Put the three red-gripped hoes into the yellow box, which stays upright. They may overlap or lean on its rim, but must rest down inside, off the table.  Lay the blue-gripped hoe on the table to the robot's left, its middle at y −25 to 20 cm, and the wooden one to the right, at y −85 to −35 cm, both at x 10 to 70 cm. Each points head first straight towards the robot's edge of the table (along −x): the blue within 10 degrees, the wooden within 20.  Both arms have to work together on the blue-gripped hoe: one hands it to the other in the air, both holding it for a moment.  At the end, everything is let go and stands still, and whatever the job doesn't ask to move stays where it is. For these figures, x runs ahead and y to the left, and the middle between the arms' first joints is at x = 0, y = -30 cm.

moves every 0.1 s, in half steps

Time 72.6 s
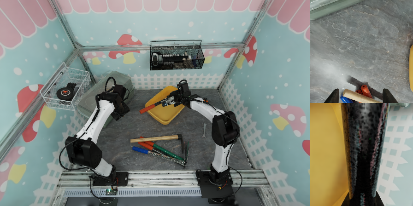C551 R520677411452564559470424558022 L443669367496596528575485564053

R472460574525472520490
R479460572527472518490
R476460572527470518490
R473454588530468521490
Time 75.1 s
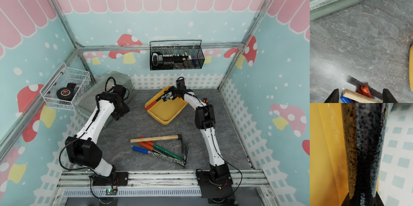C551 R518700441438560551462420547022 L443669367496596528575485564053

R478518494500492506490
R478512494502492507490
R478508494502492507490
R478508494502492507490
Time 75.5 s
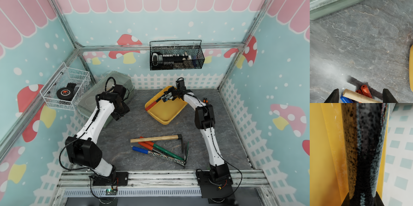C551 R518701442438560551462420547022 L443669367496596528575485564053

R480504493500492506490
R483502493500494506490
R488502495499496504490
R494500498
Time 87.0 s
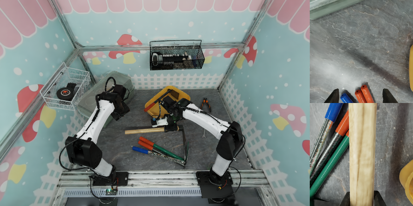C551 R510678345470595495492503600025 L443669367496596528575485564053

R503488500
hold
R500506503
R500506503
R500506503
R500506503
R500506503
R499506501
R499506501
R499506501
R499506501
R513506503499504499490
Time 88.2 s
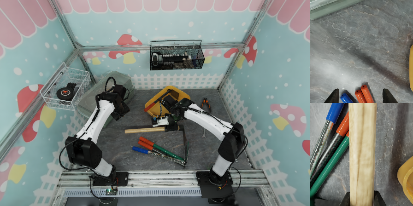C551 R511676345469595496492502600025 L443669367496596528575485564053

R526508507499510499490
R552506511499522499490
R575498518501532499490
R570484517504530501490
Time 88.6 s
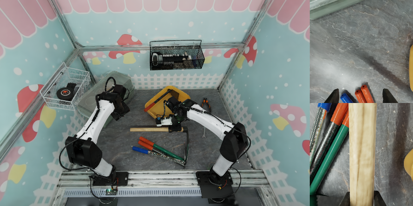C551 R519681346472596495503506600025 L443669367496596528575485564053

R570474517506532502490
R572478518506534502490
R572486515503534503490
R579490516503536500490
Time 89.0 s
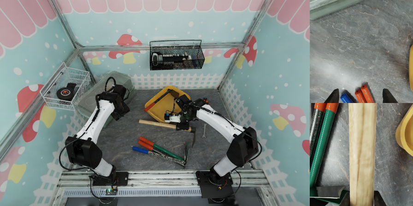C551 R531680349472596501521505598025 L443669367496596528575485564053

R580490515503536500490
R574490512503532500490
R577492509503534500490
R580496506503536500490
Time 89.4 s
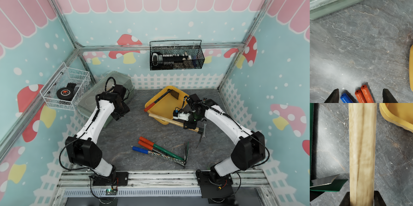C551 R544680352474596506539505592025 L443669367496596528575485564053

R572496503503532500490
R574498501503534500490
R575500500503536500490
R571502498503532500490
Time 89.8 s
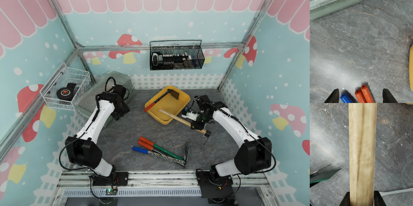C551 R557682352476597510557506582025 L443669367496596528575485564053

R575504494504534498490
R575506491504534498490
R569506489504532498490
R570508487504534498490
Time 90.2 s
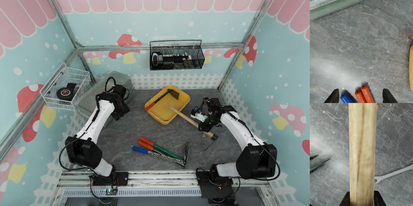C551 R569685350479597513571505570025 L443669367496596528575485564053

R571512483504534498490
R568512483504532498490
R570514482503532497490
R571516480503534497490
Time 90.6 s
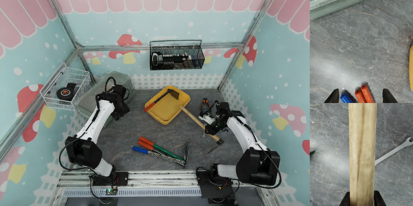C551 R581688347483597516583505555025 L443669367496596528575485564053

R567518479503532497490
R569518476503532497490
R571518477504532496490
R570516479504530496490
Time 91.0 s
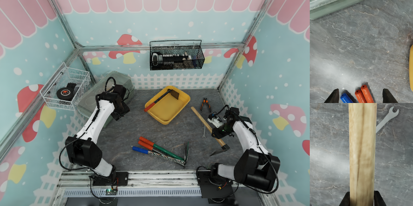C551 R593693343487598518593505537025 L443669367496596528575485564053

R570520479504532496490
R571524477504532496490
R561522482504528496490
R547538486502530494490
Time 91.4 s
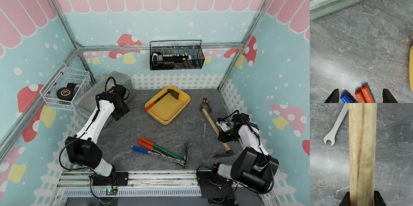C551 R604698338492598520598504518025 L443669367496596528575485564053

R532548491502528494490
R522548493501526496490
R517544499501524496490
R516536506504522496490
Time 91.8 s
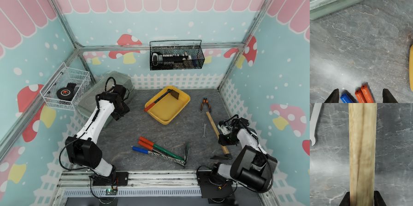C551 R606706336495598519600503507025 L443669367496596528575485564053

R513536506504520496490
R510528504503516497490
R510522506503510497490
R509518508503506497490
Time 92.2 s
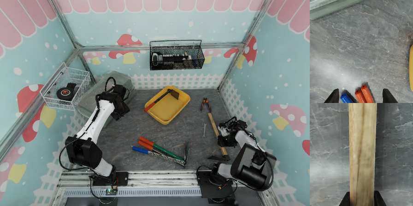C551 R607710336498598520600503500025 L443669367496596528575485564053

R506518505
R504520504
R503520503
R504518504
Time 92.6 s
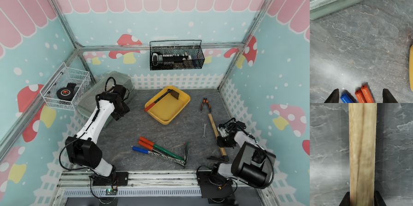C551 R607713336498598521600502499025 L443669367496596528575485564053

R504510504
R503506503
R503506503
R503506503
R503506503
R503506503
R503506503
R503506503
R503506503
R501506501
R501506501
R501506501
R501506501
R501506501500498500515
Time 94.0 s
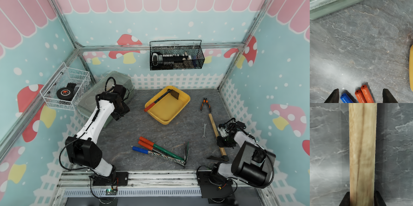C551 R607714336499598521600502498026 L443669367496596528575485564053

R501506501500498500515
R500506500500498500514
hold
R497496497
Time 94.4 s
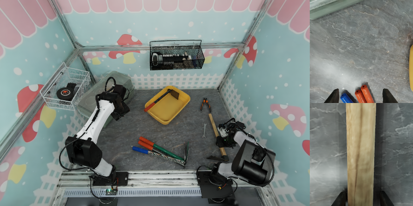C551 R608715337499598521600502498039 L443669367496596528575485564053

R498496496
R497472497
R497450497
R485410505503490500500
R474382512506482502500
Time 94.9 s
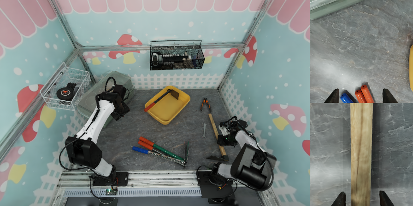C551 R608707338500597523600500499039 L443669367496596528575485564053

R444372509507470507500
R417376504507458514500
R400408492504456517500
R397432484501458517500
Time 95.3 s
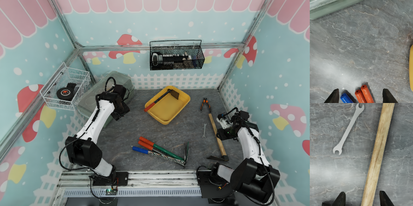C551 R598688341493595529598501519039 L443669367496596528575485564053

R400452481502462515500
R430466486501476511500
R431472487504478511500
R426476488506478511500
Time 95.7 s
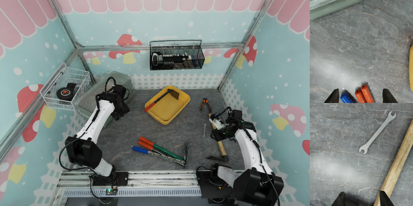C551 R586684339485595528594505535039 L443669367496596528575485564053

R407478487509472511500
R424482486506482511500
R425490482504484511500
R422494482504484511500
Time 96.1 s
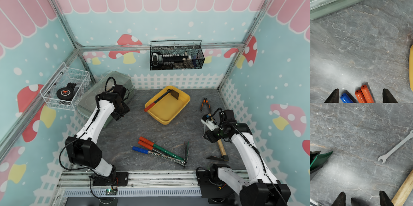C551 R573682337478593530587505549039 L443669367496596528575485564053

R411494480506478511500
R430492489505484510500
R434492490508488509500
R430494489508486509500
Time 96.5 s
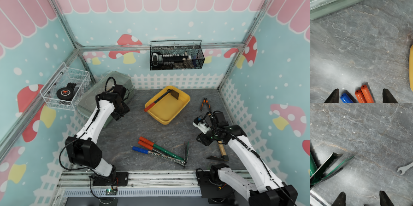C551 R560681333470591528579507561039 L443669367496596528575485564053

R417494482510480509500
R437492490509488508500
R440494490510490506496
R435496486512488508500
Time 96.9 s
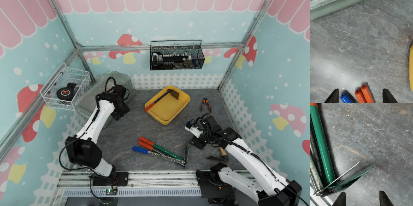C551 R548681329464590526570507572037 L443669367496596528575485564053

R422498477513482509500
R438494485512488508500
R440494487510490509500
R434496484512488511500
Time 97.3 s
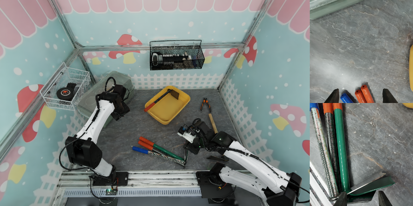C551 R538682323458588524559506581036 L443669367496596528575485564053

R423500475513484509500
R435498483510488509500
R438508488512490511495
R440520487513488512495
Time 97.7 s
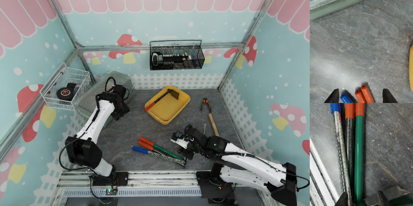C551 R528684317453586521548504588033 L443669367496596528575485564053

R436530478513484512500
R442518487511486512500
R453516501512490513500
R462516509512492513500
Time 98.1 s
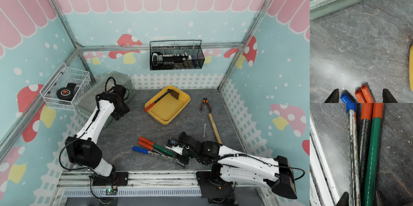C551 R522691312450584519539503592032 L443669367496596528575485564053

R469522505511492512500
R472516505509490511500
R472508505511490512500
R473504506509490511500
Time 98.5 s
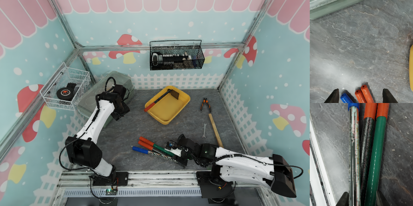C551 R521695312448583519536501593032 L443669367496596528575485564053

R476504503509490511500
R477506501508490509500
R477506499506490508500
R477504499506492508500
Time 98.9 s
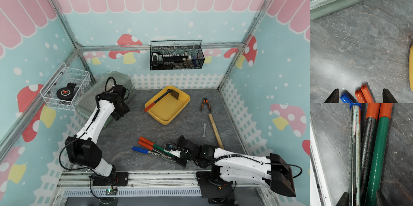C551 R520698312447582519533499594032 L443669367496596528575485564053

R479498500503492508500
R482494500503494508500
R483490501502496507500
R486492501502498507500
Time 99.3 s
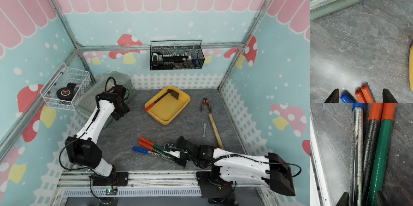C551 R519698312445582519532499595032 L443669367496596528575485564053

R489492501502498507500
R489492501502498507500
R490494499
R493494499
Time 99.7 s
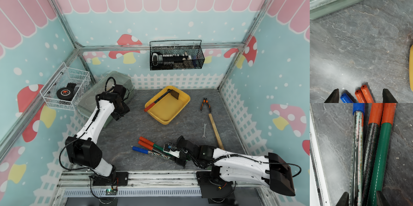C551 R518698312444580519531499595032 L443669367496596528575485564053

R496498499
hold
hold
hold
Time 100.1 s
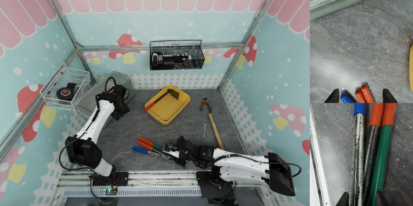C551 R517698312443580519531499595032 L443669367496596528575485564053

hold
R498504493497500497500
R496510486493502496500
R499522486491502492500
R504532493489504488500
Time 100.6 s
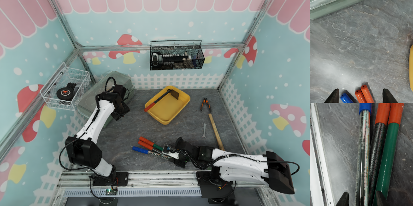C551 R517700310444581517529500596032 L443669367496596528575485564053

R508536497489506485500
R510538498490504484500
R508532499491504486500
R508528499492504488500
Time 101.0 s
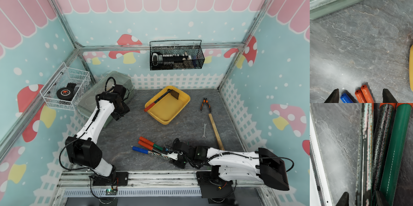C551 R518706309452587513529502596032 L443669367496596528575485564053

R506516500494504492500
R501508501497504495500
hold
hold
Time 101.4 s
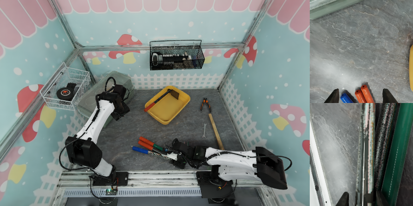C551 R518707309453587512529502596032 L443669367496596528575485564053

R503502503499504499469
R503502503499504499469
R504502498497502497481
R504504498497502497481
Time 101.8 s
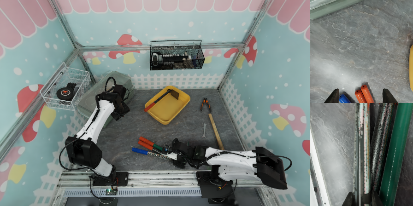C551 R518707309453587513530502595020 L443669367496596528575485564053

R504502498497502497481
R504486498
R504468498
R504440498 L512498495
